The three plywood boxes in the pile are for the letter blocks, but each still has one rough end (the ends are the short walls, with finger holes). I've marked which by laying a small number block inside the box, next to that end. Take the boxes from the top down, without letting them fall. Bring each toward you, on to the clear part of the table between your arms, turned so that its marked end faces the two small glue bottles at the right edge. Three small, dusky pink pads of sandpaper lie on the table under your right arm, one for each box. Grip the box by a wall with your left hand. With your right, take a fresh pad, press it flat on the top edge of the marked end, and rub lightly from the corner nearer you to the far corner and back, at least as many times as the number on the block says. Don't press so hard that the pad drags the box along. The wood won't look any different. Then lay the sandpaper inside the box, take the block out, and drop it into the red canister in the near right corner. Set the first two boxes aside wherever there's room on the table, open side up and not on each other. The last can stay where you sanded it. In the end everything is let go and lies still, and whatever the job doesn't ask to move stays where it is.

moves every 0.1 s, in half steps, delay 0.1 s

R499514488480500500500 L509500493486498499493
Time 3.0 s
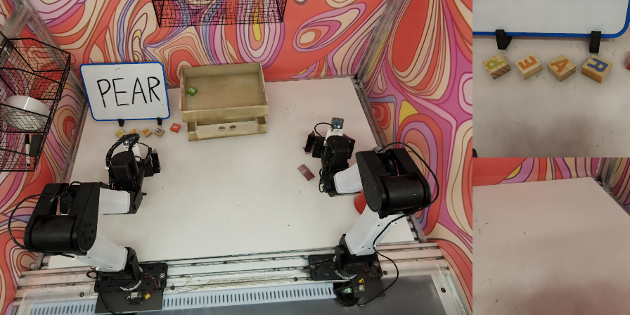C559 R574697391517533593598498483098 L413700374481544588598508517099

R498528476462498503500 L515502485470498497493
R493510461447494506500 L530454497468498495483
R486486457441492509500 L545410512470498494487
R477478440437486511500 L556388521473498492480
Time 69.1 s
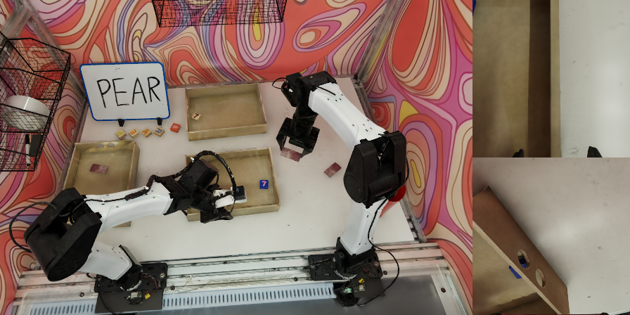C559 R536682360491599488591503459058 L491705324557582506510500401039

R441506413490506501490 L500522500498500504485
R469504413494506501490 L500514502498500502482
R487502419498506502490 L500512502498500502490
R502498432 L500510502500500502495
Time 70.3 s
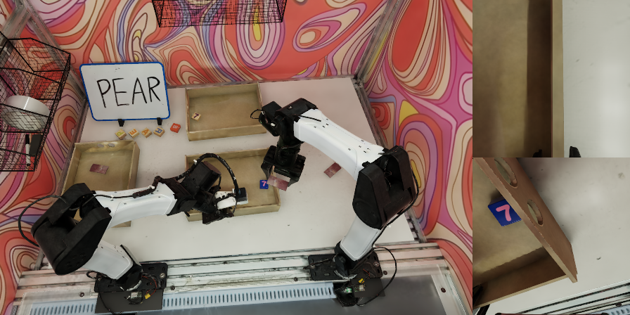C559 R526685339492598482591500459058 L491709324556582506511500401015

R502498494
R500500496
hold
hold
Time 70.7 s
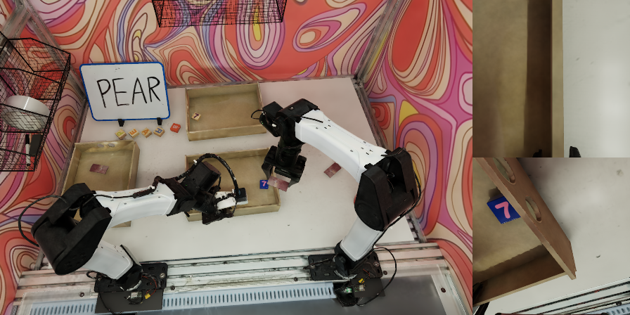C559 R526684339492598482591500458058 L491709324556583506511500401015

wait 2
R500512500502500502490 L500500500500500500485
R498526500 L500502502500500500485
R499542494 L500502502500500500494
R497550492506500504490 L500502500500500500494
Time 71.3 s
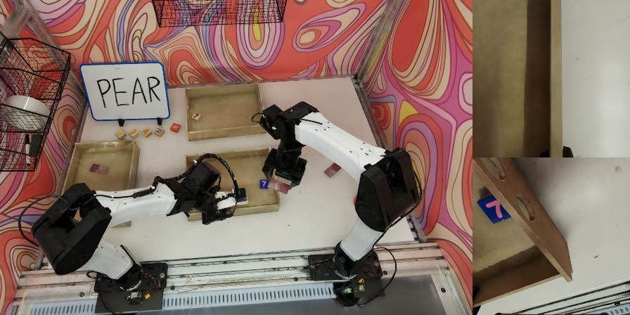C559 R527687337492598480591499458058 L491709324556582506511500401007

R497550484508500505490 L500502500500500500494
R496544482508500505490
R493532483508500505490
R491524485506502504490
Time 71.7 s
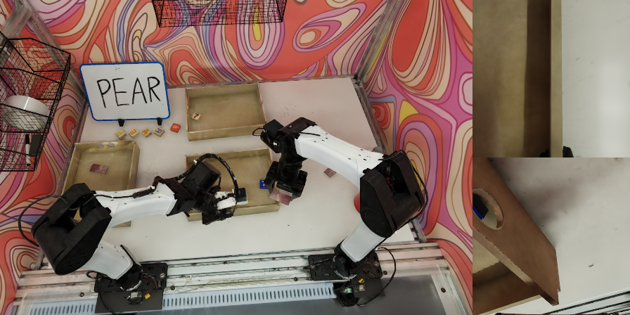C559 R529695331493598479591497459058 L491709324556582506511500401007

R493516491506502504490
R494512496506500504490
R493504515510498505490 L497504494498502502494
R491500531512496503490 L495508488496504502494
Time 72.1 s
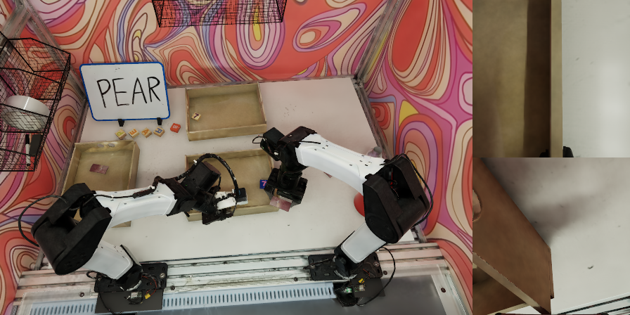C559 R529698328493598480591498459058 L491709324556582506511500401007

R490498567512496503490 L495508488496506502494
R488498599512496503490 L495508486496506502494
R486502637508496501490 L497508486496506502494
R489508652504494496490 L497508486496506502494
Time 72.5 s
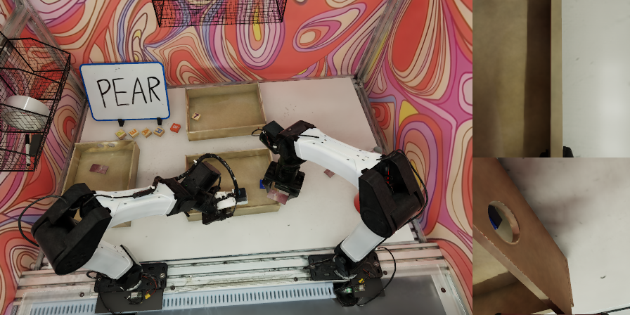C559 R527697336490598483591502459058 L491709324556582506511500401007

R493510656501494494490 L497508486496506502494
R495508652497494494490 L495508488498504502494
R501508633493494493490 L497508490
R504508615489494493490 L495508492
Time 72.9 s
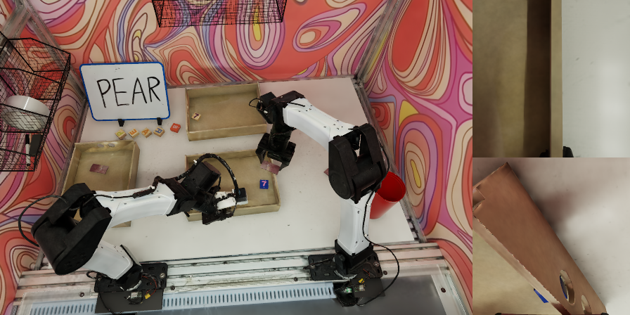C559 R523697363489598485591504458058 L491709324556582506511500401007

R507506579487494493490 L494508496498500502494
R507500555485496493490 L494506501500498502494
R509498517486498495490 L496506504500496502494
R508496495488498497490 L495506508502496502494
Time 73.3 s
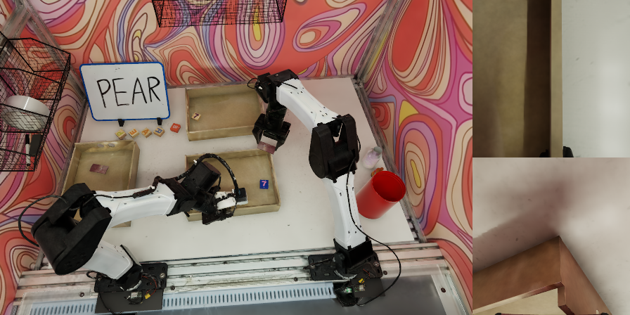C559 R521697379489598483591503458058 L491709324556582506511500401007

R512504451490500497490 L495504508502494502494
R510508427496500500490 L495504510502494502494
R513506389 L495504508502494502494
R507496374506502504490 L495504510502494502494
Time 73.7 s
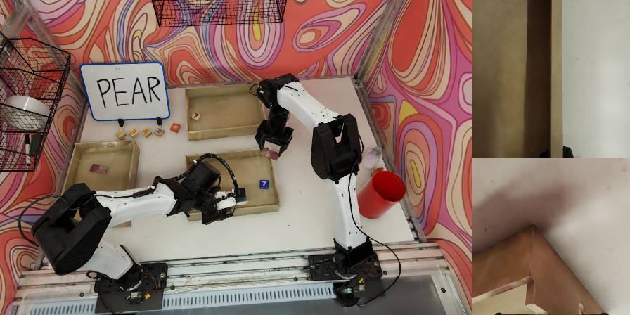C559 R524698370492597477591497458058 L491709324556582506511499401007

R504504360504502502490 L495504508
R501506370508504505490 L496504506
R502506386512506505490 L496506504502498502494
R503504398512506505490 L496506502
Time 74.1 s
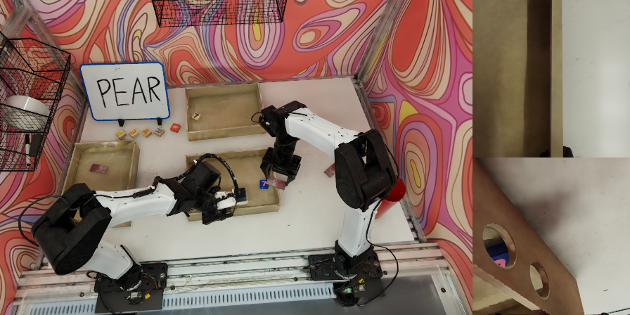C559 R528698342494596474591495459058 L491709324556582506511499401007

R498502434516504505490 L496506498500500502494
R498500458518502505490 L497506494500502502494
R494500501518500504490 L497506492498504502494
R494502530516498503490 L495508488498504502494
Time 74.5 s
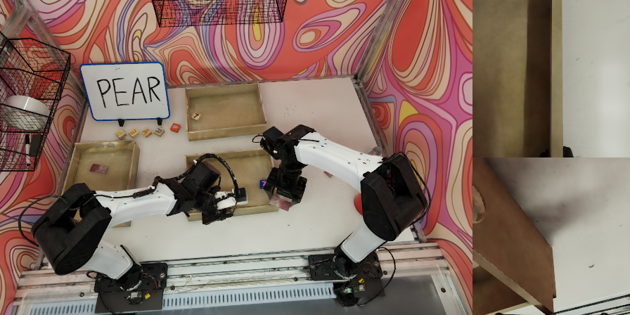C559 R529697328492597479592498460058 L491709324556582506511499401007

R492504574514498501490 L495508488498506502494
R491504604512496499490 L495508486498506502494
R488506642508496499490 L495508486498506502494
R491508656504494496490 L495508486498506502494
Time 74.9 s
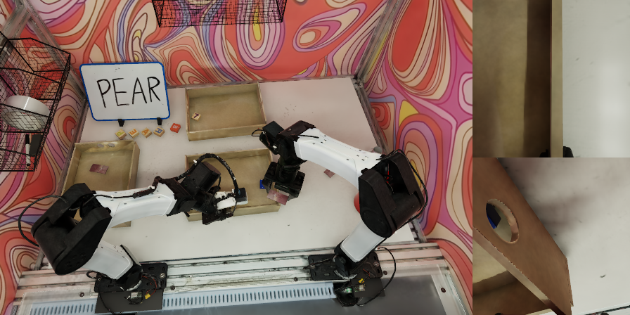C559 R527697336490598482591502459058 L491709324556582506511499401007

R493510658500494496490 L495508488498506502494
R497508650499494494490 L495508488498506502494
R499508630495494494490 L495508490498504504494
R502508615491494491490 L495508492
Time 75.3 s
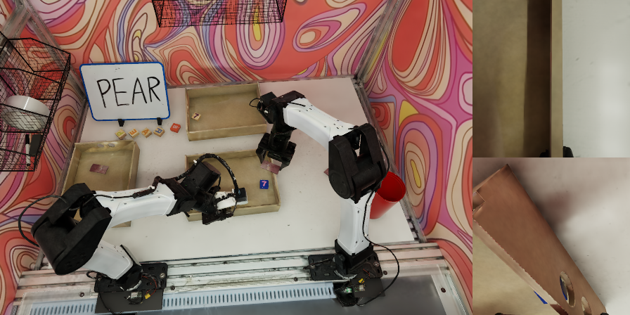C559 R523698363489598485591504458058 L491709324556582506511499401007

R507504583487496493490 L496506496500500504494
R509502557485496493490 L496506502
R513498517485498493490 L494506505502496504494
R509496493488498495490 L493506507502496504494
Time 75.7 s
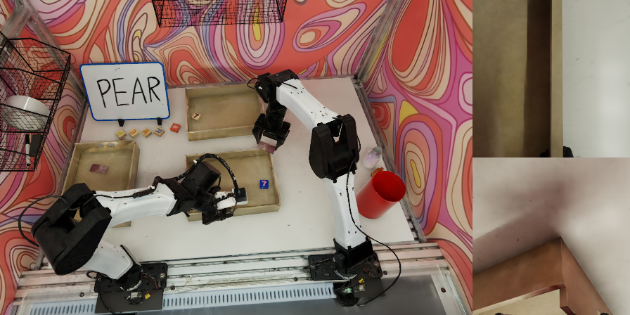C559 R521697379489598483591503458058 L491709324556582506511499401007

R510504451490498497490 L493504509502494504494
R510508427496500500490 L493504509502494504494
R513508389 L495504510502494504494
R505496372506502504490 L495504510502494504494
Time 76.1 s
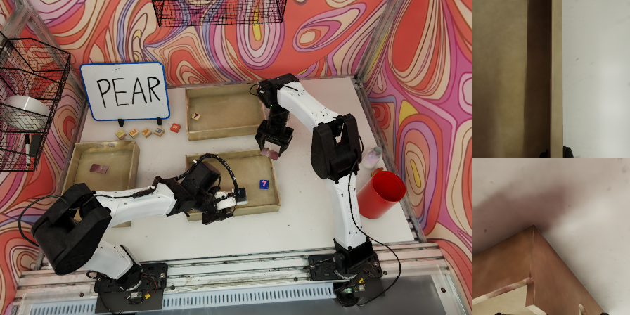C559 R524698370492597477591497458058 L491709324556582506511499401007

R504504360506502502490 L495504510502496504494
R501506372510506505490 L495504508
R501506390516506505490 L496504506
R502504402520506506490 L496504502502498502494
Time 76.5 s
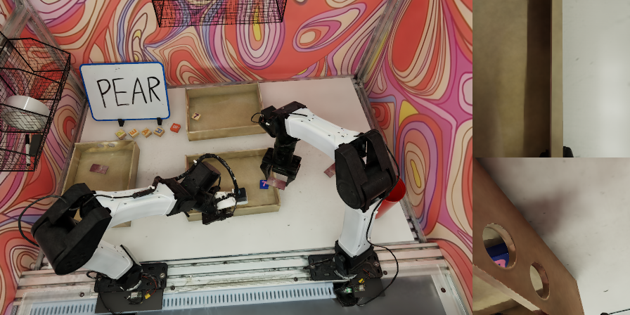C559 R528698342494596474591495459058 L491709324556582506511499401007

R497502438522504506490 L498502502502500502494
R497498464520502506490 L500500500502502500494
R495498494518504504490
R498502504516502501490
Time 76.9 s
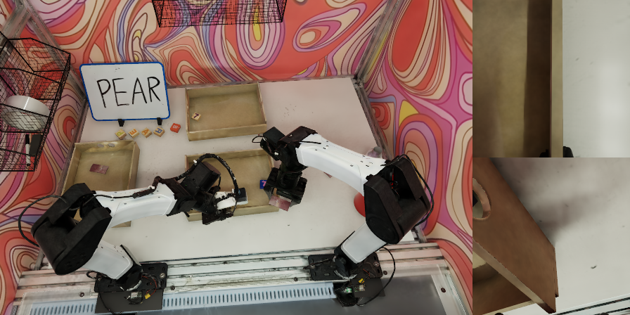C559 R528697328491598481591500459058 L491709324556582506511499401007

R499504510514502499490
R501504512512500499490
R501502514510500499490
R501502514508500499490
